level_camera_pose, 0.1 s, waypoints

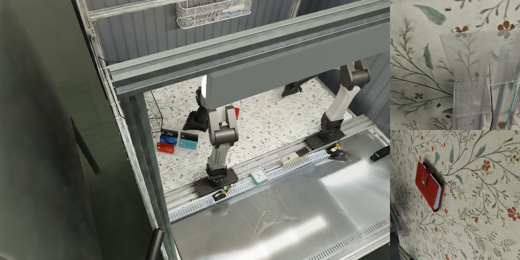R 460 1057 1011, -80 58 -13, 58 81 7, 0. L -46 1062 810, -33 94 -5, -22 -13 -97, 15. Camera 1173, 0 80 60, 100 0 0
R615764503420558487558581507000 L488766452467594495478487403015

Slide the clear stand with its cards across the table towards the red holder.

R615764503420558486558582507000 L488770451467594494478487403015
